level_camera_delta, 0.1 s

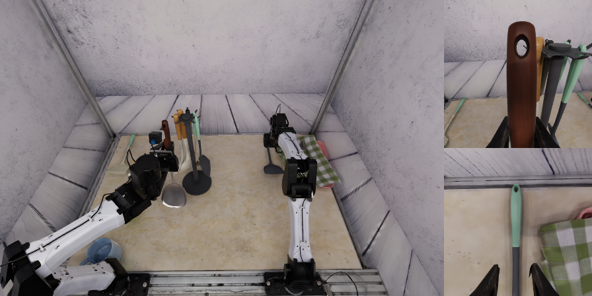R 251 821 773, 0 82 57, 100 1 0, 30. L -187 545 501, 8 8 99, 100 0 -8, 23. Camera 891, 0 74 67, 100 0 0

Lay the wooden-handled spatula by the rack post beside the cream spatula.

R489477475500494504501 L475520522486504502477
